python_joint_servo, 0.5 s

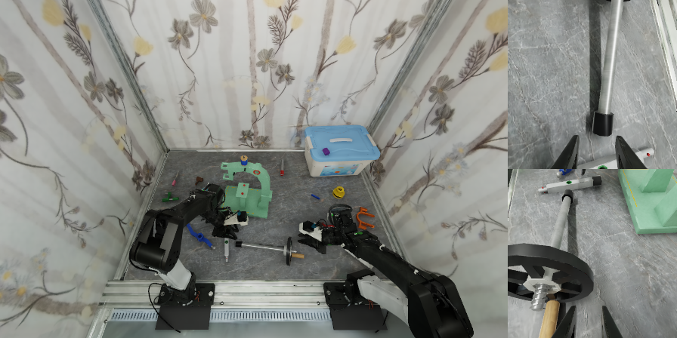R joints 15 60 21 -19 -46 -50, 179 -132 82, 18 79 -58, 98 -20 2, 22. L joints -16 93 54 -55 40 78, 204 136 72, -25 -59 -77, -97 12 22, 33. Camera -126 60 897, 63 0 -78, 0 -100 0
right.servo_j([0.264, 1.040, 0.362, -0.331, -0.808, -0.877])
right.gripper.move(0.022)
left.servo_j([-0.280, 1.629, 0.936, -0.965, 0.704, 1.366])
left.gripper.move(0.033)

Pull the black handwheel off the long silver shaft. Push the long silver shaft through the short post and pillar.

right.servo_j([0.264, 1.040, 0.362, -0.329, -0.820, -0.891])
right.gripper.move(0.021)
left.servo_j([-0.339, 1.696, 0.931, -0.949, 0.750, 1.431])
left.gripper.move(0.032)
